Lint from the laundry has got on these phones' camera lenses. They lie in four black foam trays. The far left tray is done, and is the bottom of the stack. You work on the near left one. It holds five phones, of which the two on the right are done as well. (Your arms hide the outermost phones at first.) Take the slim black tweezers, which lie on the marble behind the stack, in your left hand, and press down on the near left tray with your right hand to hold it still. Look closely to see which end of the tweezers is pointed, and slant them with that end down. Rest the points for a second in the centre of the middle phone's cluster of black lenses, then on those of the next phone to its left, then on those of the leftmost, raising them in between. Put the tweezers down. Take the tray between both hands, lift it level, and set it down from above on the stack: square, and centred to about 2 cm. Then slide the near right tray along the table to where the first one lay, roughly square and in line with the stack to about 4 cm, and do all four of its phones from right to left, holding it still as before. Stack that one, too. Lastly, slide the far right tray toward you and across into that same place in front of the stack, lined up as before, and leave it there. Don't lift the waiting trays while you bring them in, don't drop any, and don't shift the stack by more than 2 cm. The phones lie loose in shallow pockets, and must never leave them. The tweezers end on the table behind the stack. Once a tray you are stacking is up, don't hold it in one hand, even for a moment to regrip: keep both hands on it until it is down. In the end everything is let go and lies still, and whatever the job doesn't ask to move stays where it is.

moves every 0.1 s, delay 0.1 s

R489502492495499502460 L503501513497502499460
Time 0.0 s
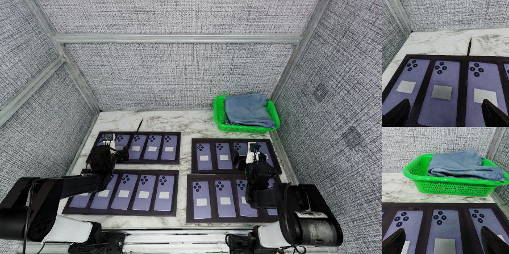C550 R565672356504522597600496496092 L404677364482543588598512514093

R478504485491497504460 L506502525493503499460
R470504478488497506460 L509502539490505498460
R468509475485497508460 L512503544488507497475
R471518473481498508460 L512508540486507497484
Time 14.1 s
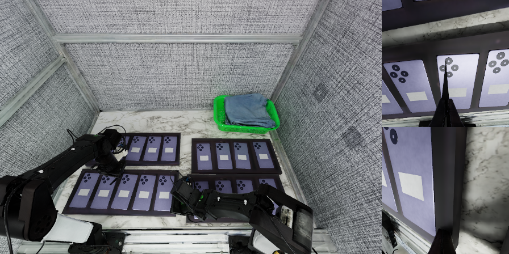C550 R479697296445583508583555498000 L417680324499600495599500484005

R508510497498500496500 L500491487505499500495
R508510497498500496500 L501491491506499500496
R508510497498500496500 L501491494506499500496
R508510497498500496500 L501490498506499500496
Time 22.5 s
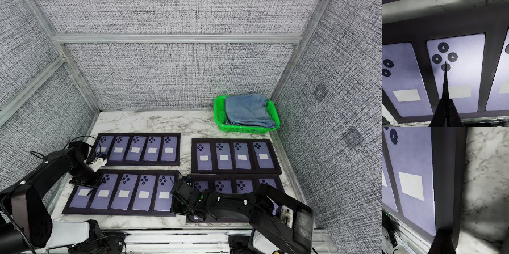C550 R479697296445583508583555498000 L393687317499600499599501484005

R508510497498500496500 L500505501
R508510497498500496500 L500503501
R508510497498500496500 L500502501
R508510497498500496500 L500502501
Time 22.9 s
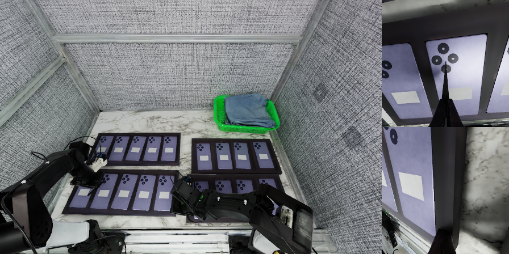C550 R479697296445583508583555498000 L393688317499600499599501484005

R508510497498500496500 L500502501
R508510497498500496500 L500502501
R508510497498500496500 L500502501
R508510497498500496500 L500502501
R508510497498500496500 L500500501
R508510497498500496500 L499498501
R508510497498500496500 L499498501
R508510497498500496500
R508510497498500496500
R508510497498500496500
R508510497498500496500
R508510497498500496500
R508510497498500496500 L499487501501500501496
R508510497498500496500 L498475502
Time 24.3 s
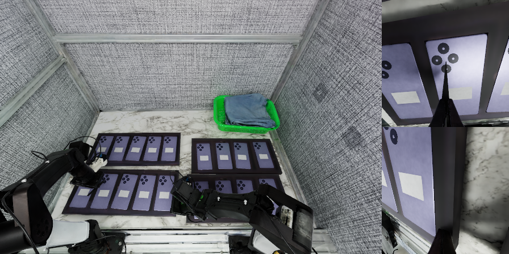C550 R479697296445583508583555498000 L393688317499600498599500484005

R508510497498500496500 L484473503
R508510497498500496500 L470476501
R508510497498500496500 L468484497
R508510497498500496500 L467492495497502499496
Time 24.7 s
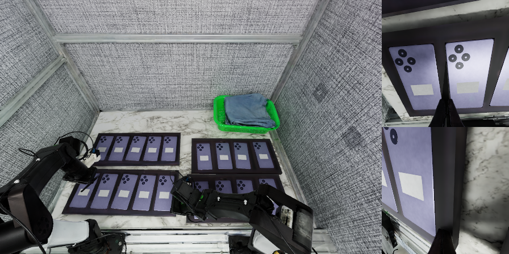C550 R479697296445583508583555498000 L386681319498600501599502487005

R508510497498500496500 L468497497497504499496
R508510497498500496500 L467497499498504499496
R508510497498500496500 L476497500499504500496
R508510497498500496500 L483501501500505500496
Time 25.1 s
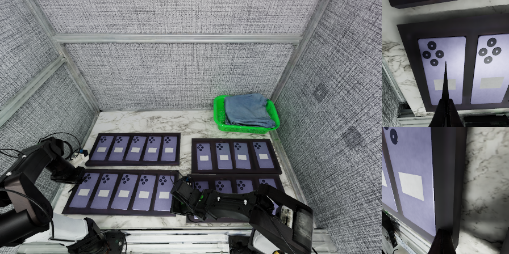C550 R479697296445583508583555498000 L374681318499600498599501489005

R508510497498500496500 L488506501500505500496
R508510497498500496500 L489508501500503500496
R508510497498500496500 L493505503
R508510497498500496500 L497500504
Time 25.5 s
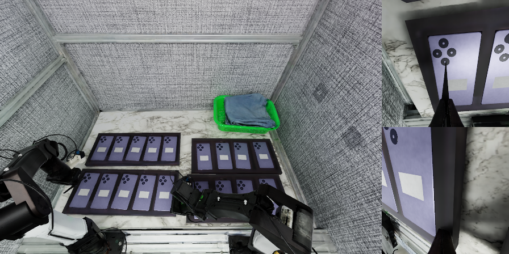C550 R479697296445583508583555498000 L370684317500600496599500487005

R508510497498500496500 L499498503502502501496
R508510497498500496500 L500498503
R508510497498500496500 L500498502
R508510497498500496500 L500498502
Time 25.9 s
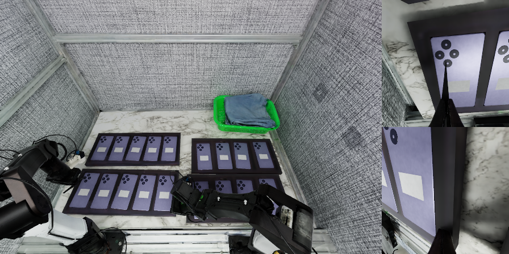C550 R479697296445583508583555498000 L369684318499600497599500486005

R508510497498500496500 L501498501
R508510497498500496500 L501498501
R508510497498500496500 L501502501
R508510497498500496500 L502505500
R508510497498500496500 L502507500
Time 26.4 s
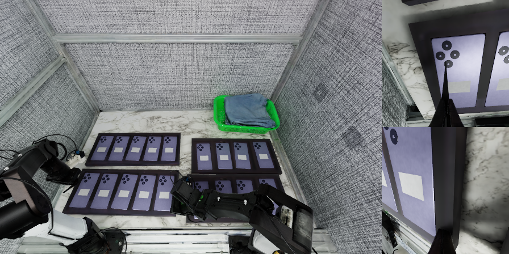C550 R479697296445583508583555498000 L369684318499600497599501485005

R508510497498500496500 L503509498
R508510497498500496500 L503510498
R508510497498500496500 L503510498
R508510497498500496500 L503510498
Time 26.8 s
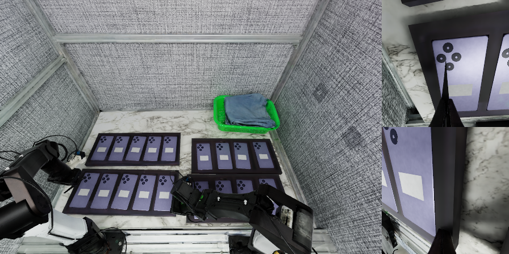C550 R479697296445583508583555498000 L369686319498600498599502485005

R508510497498500496500 L503509498
R508510497498500496500 L503510498
R508510497498500496500 L503508498
R508510497498500496500 L503507498
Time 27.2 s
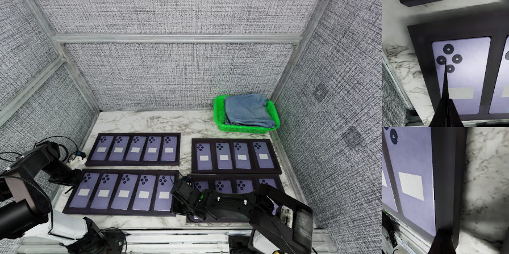C550 R479697296445583508583555498000 L369687319497600499599503485005

R508510497498500496500 L504507498498501498496
R508510497498500496500 L504507497497501498496
R508510497498500496500 L504506497497501498496
R508510497498500496500 L503505497
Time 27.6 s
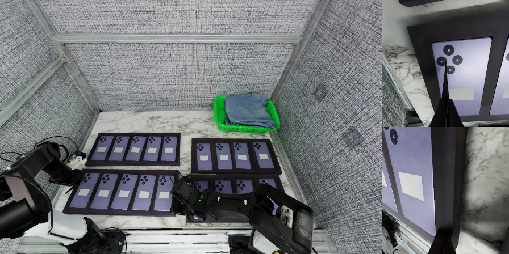C550 R479697296445583508583555498000 L369688319497600499599502485005

R508510497498500496500 L503504497
R508510497498500496500 L502503497
R508510497498500496500 L502503497
R508510497498500496500 L502503497
R508510497498500496500 L503503497
R508510497498500496500 L502503497
R508510497498500496500 L502502497
R508510497498500496500 L502502497
R508510497498500496500 L500500500500500500496
R508510497498500496500 L498498502501500501496
R508510497498500496500 L498498502
R508510497498500496500 L498498502
R508510497498500496500 L498498502
R508510497498500496500 L498498502
R508510497498500496500 L498498502
R508510497498500496500 L498498502
R508510497498500496500 L499487509502499501496
R508510497498500496500 L501475516504499502496
R508510497498500496500 L507471528504499502496
R508510497498500496500 L513472536505499501496
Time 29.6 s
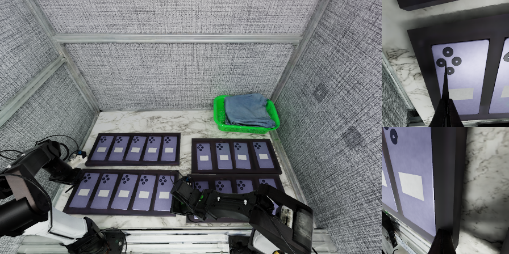C550 R479697296445583508583555498000 L369686321497600499599503483005

R508510497498500496500 L518477538504498499496
R508510497498500496500 L520486537504496498496
R508510497498500496500 L521490539505495497496
R508510497498500496500 L522492541507495497496
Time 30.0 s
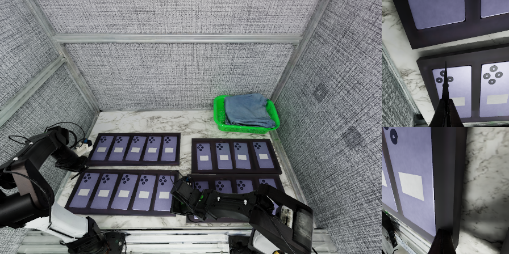C550 R479697296445583508583555498000 L374681333496600502598504480005

R508510497498500496500 L521493544509495496496
R508510497498500496500 L521493546510495496496
R508510497498500496500 L520494549511495497496
R506505499498501497500 L520494551512496497496
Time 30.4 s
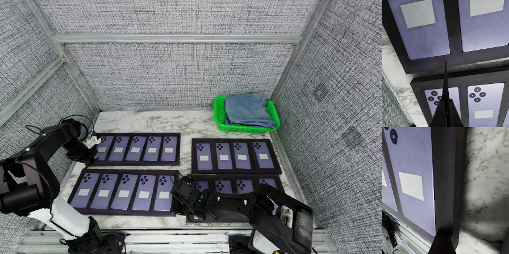C550 R479697296445583508583555498000 L381681344498600505598502481005

R503500501499501499500 L520493552513496497496
R501496503499501500500 L519493552513496497496
R501492502 L519492554514496497496
R501489502 L520492554514496497496
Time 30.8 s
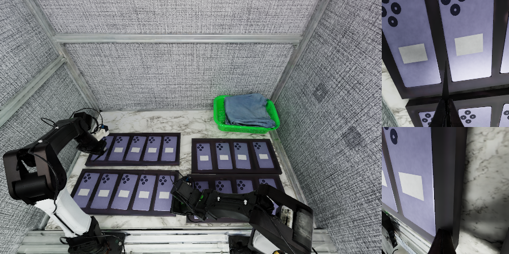C550 R479697296445583508583555498000 L387682357500599512598502481005

R501485501 L520492554514496497496
R502481500 L520492555513496496496
R500476500 L520492555513496496496
R498472502 L520492555513497496496
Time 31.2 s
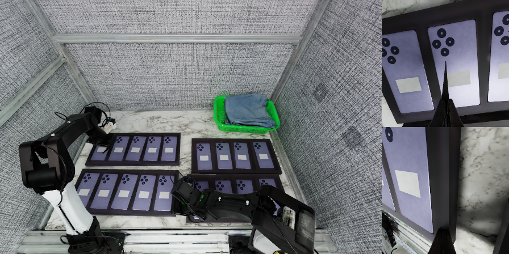C550 R481696295447584507585553497000 L393684371501598519598502482005

R497470508499500499500 L521491553514497496496
R498471512498499495500 L522491554514497496496
R499472514497498493500 L522490554514497496496
R504481516496498489528 L522490555514497496496
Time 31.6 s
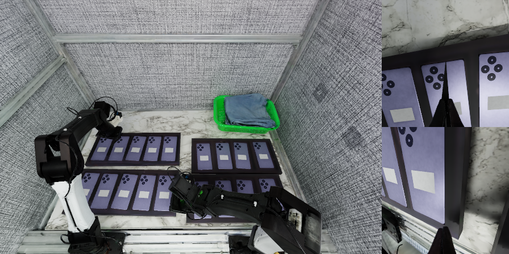C550 R479689297448585507585552497000 L399685384503596526598502483005

R510492514494497485528 L521490555514498496496
R513498513492496483519 L521489555514498496496
R514499513492496483500 L521489555514498496496
R514499514492496483500 L522489554513498496496
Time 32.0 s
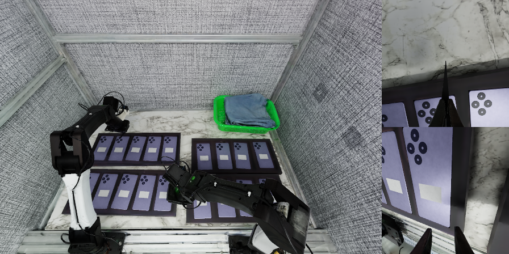C550 R479686303459591503591541496027 L405686398504594534599502483005

R514499513493496483500 L523488553513498496496
R513498508494497487500 L516488538511498496496
R513506506496497490500 L516490535510497496496
R512513505496498491500 L516491536510497496496
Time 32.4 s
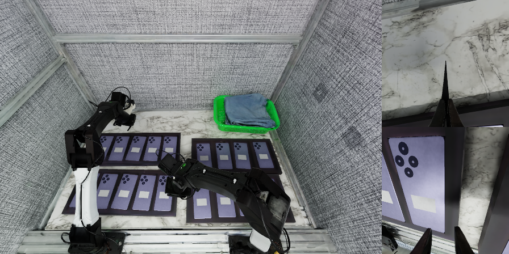C550 R480687307471596496596529496027 L411687411506590542599502483005

R510517508497498492500 L517491544511498496496
R507512509498499494500 L515493534509498497496
R504506508500499497500 L511500521507499497496
R502503508 L507505512506498497496
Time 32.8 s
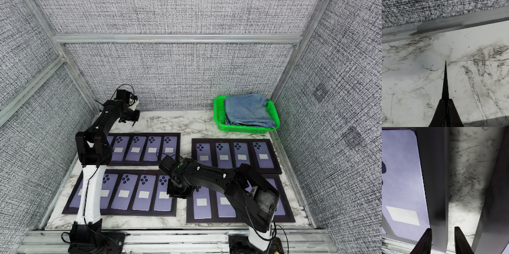C550 R483694308479597491598521497027 L415688422507587549599502484005

R501503507 L504506512508498497496
R501503507 L504501514509498497496
R502502506 L503491517512498498496
R504501505 L504480520514499498496
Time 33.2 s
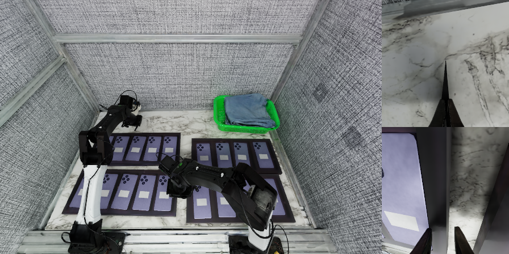C550 R482696308478597491598521498027 L416698420507589546599500484005

R505500504 L504480519513499498496
R506500504 L503476518513499498496
R506500503 L503478518513499497496
R506500503 L504481517513499497496
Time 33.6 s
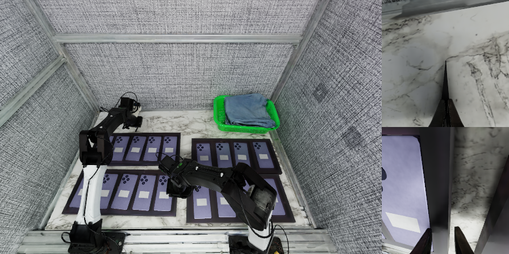C550 R482696309478597492598522498027 L416700421507587548599501484005

R505500502 L504480517512499497496
R504500501 L504479517511499498496
R503500500 L504479517511499498496
R502499499 L503479517510499498496
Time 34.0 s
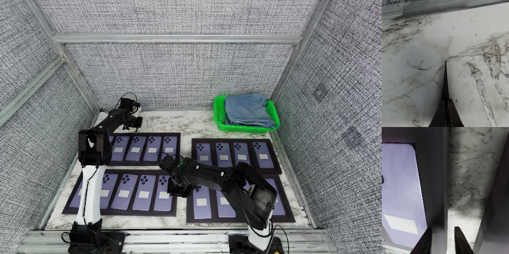C550 R483696310479597492598521498027 L416700421507586550599501484005

L503479516510499498496
L503479516510499498496
L504479516510499498496
L503480514509499498496
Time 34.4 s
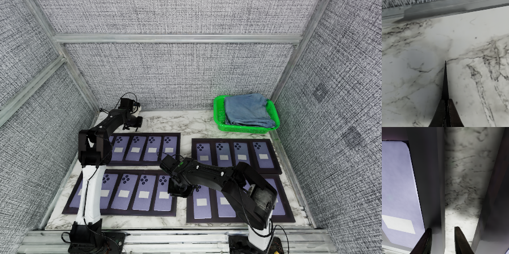C550 R483696309480598492598520497027 L416700422507585552599501485005

R498499501 L503482510506499498496
R498499501 L502485505504500499496
R498499501 L501488502
R498499501 L501488502
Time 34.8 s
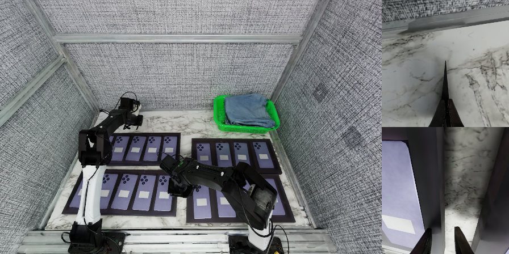C550 R483696309480598492598520497027 L416698425507582556599501486005

L501490501
R498499501 L500494500
R498499501 L500497499
hold
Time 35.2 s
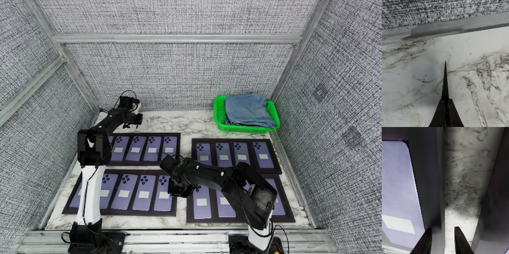C550 R483696309480598492598520497027 L416695425508581558599501486005

hold
L500502499
L500502499
L500502499
L500502499
L500502499
L500502499
hold
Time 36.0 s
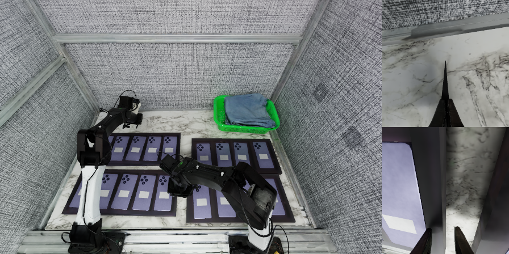C550 R483696310480598492598520498027 L416695425508581558599501486005

hold
L500507500
L500512500
L500515500
L500518500
L500518501
L500518501
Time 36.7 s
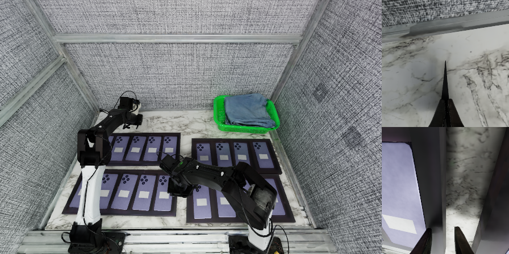C550 R483696310480598492598520498027 L416696425508582557599500486005

L500517501
L500518500
L500517500
L500516500
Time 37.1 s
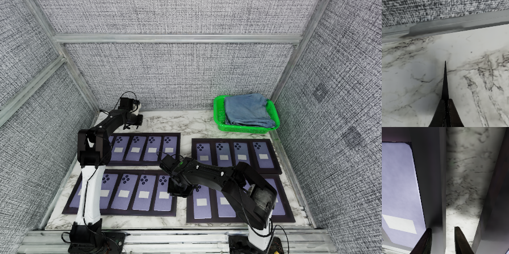C550 R483696310480598492598520498027 L416697425508581558599501486005

L500516499499500500524
L500515499499500500524
L500513499499500500517
L500510499
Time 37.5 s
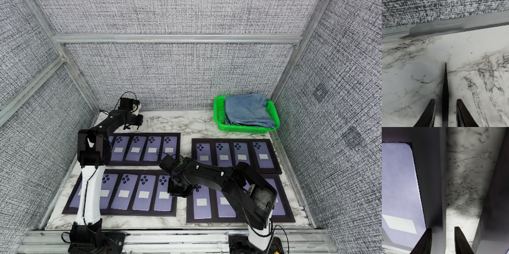C550 R483696310479598492598520498027 L416697425508581559599501486028

L500502499
L500496499
L500482499
L500468499
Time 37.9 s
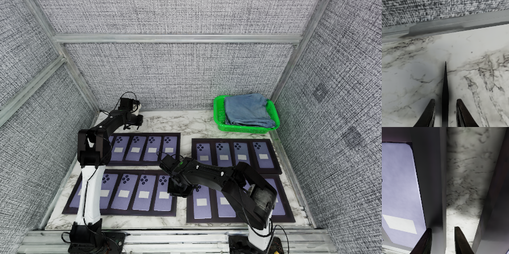C550 R483696310479598492598520498027 L416697425508581558599501486028

L499452499
L497443495499500500500
L490451481496500499500
L483462467494500499500
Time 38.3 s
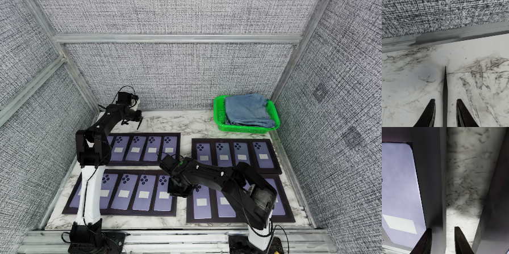C550 R483696310479598492598520498027 L417686426508581558599500486028

L479478456491500499500
L479492465491499500500
L478501468492499500500
L479507465491500500500
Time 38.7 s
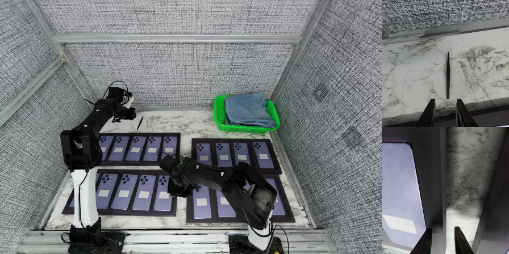C550 R483696310479598492598520498027 L412676416509584554599499486028

L477508456490501500500
L480500468494500500500
L479495469495500500500
L480496467494501499500
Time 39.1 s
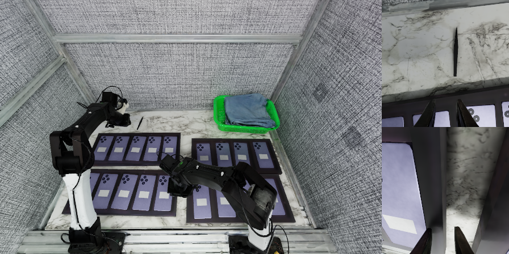C550 R483696310479598492598520498027 L406679405508588546599497488028

L478501459492501499500
L481501467493501499500
L481502466493501499500
L482502464492501499500
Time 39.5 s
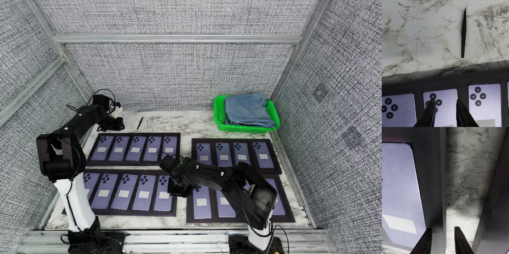C550 R483696310479598492598520498027 L400678395509591542599496488028

L480504455490501499500
L483502464492501499500
L482501463492501499500
L483503461492501499500
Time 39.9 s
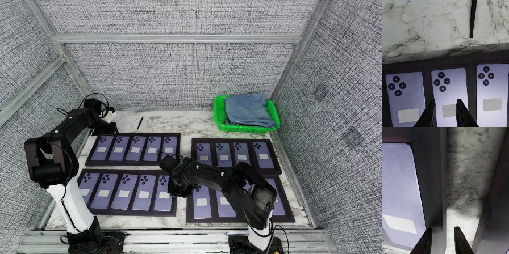C550 R483696310479598492598520498027 L394678385509593536599494489028

L480505454490501499500
L484503462492501499500
L484503463492501498500
L484503460491502498500
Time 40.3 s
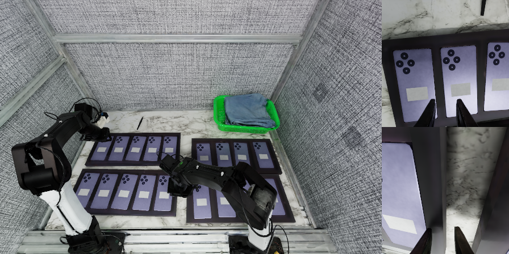C550 R483696310479598492598520498027 L388678375509595530599494490028

L482505453489501498500
L485504461491501498500
L486504460490501498500
L486504458490502498500
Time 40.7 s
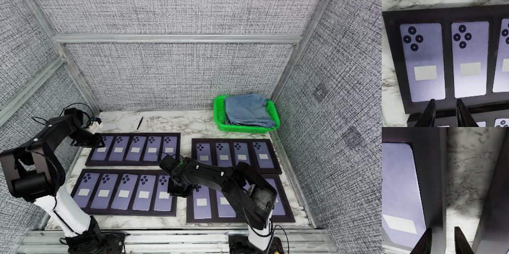C550 R483696310479598492598520498027 L383679365509596525599492492028

L483505452489502498500
L487504458490501498500
L487503459490502498500
L486504457489502498500
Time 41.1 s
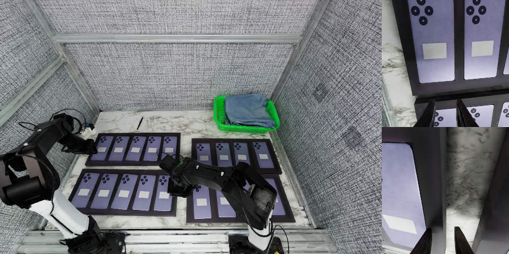C550 R483696310479598492598520498027 L377679355510598519599491493028

L482505450488501498500
L486505456489501498500
L487504456489502498500
L487504455488502498500
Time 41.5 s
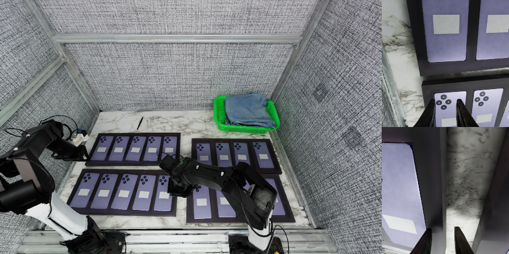C550 R483696310479598492598520498027 L371679345511598513599490494028

L484505449487502498500
L487504455488501498500
L489507455488502498500
L489510454488503497500
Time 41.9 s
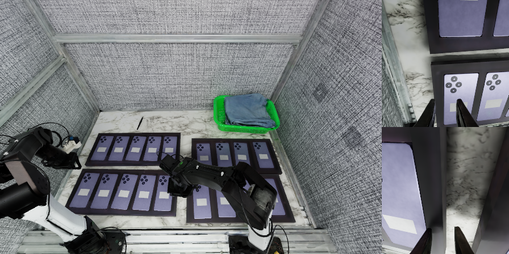C550 R483696310479598492598520498027 L365680334511599507599489496028

L488512450487502497500
L491509459489502497500
L497515470490502498500
L502520479491503498500
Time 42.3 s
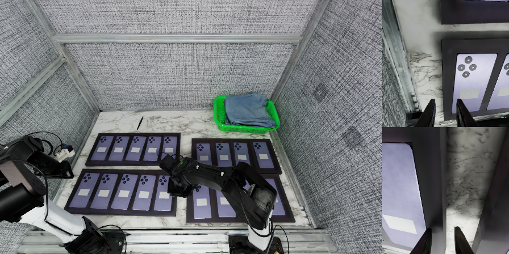C550 R483696310479598492598520498027 L359683324511599501599489497028

L503525481492502498500
L501524484493502498500
L501523486493501498500
L500520488493501498500
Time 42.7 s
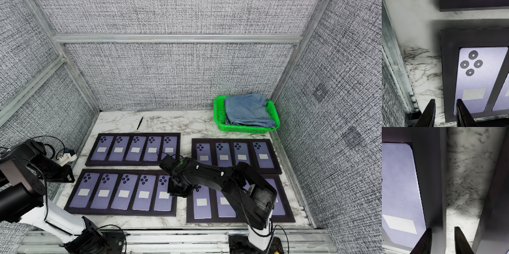C550 R483696310479598492598520498027 L360687321511599498599489495028

L501520488493500497500
L502520488494500496500
L504520487494500495500
L504520487494500495500
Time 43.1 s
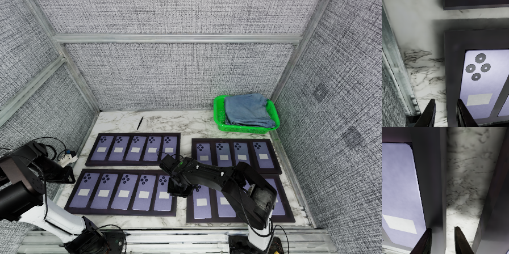C550 R483696310479598492598520498027 L359690321510600497599490495028

L504520488494500495500
L505517489494500495500
L505514488494500495500
L506512488494500495500
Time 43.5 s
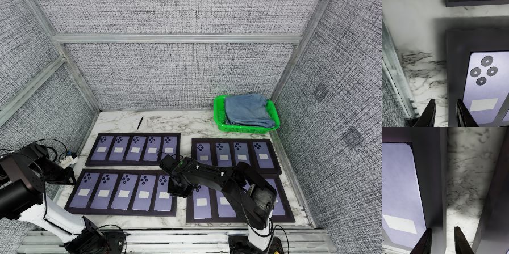C550 R483696310479598492598520498027 L358693321510599497599490495028

L506511488494500495500
L507511487494500495500
L507511487494500495500
L506509488494500495500
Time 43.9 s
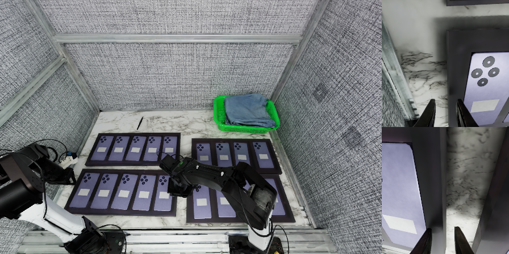C550 R483696310479598492598520498027 L359694321511599496599489495028

L505505492496500497500
L503501495497500498500
L502499497
L501499498
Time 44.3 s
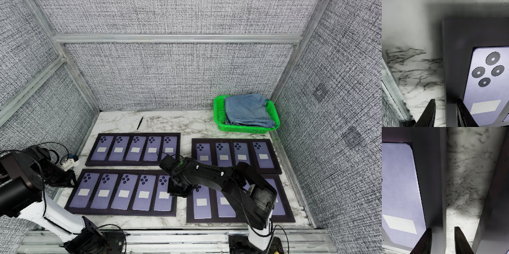C550 R483696310479598492598520498027 L360696319514599493599486496028

hold
hold
hold
hold
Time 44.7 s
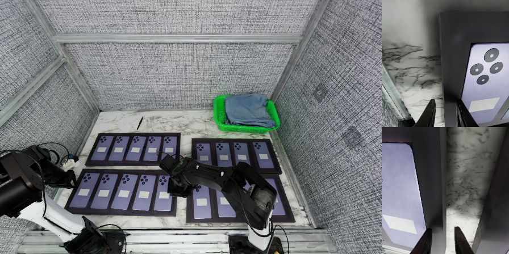C550 R483696310479598492598520498027 L360696318515599491599485496028

hold
L499499502
L499499502
L499499502
L499499502
L499499501
R500503501 L499502502
R500505502501501500500 L498505502
R500508504 L498508502
R501508503 L498507503
R503509501 L498506502
R505509499500501498500 L499505501
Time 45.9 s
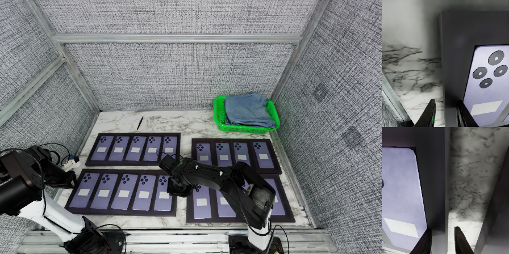C550 R482697310479597493598521498027 L360697318515598491599484496028

R506509499 L500505501
R506509499 L501505500
R506509498 L502505499
R506509498 L502505498
